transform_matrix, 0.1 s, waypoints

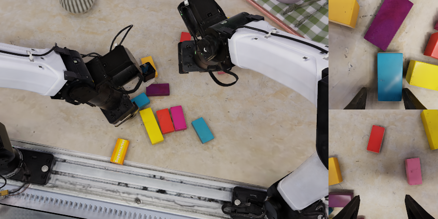R 304 -88 82, 40 12 -91, 25 -97 -2, 65. L 185 72 15, 24 -25 -94, -72 -70 0, 50. Camera -111 -66 717, 40 6 -92, 17 -99 1
right matrix: 0.883 0.251 0.396 0.304 0.220 -0.968 0.121 -0.088 0.414 -0.019 -0.910 0.082; gripper: 0.065
left matrix: 0.656 -0.717 0.236 0.185 -0.674 -0.697 -0.246 0.072 0.340 0.002 -0.940 0.015; gripper: 0.050

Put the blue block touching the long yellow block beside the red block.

right matrix: 0.857 0.335 0.391 0.255 0.285 -0.941 0.182 -0.093 0.429 -0.044 -0.902 0.083; gripper: 0.066
left matrix: 0.656 -0.717 0.235 0.187 -0.671 -0.697 -0.254 0.069 0.346 0.008 -0.938 0.019; gripper: 0.049
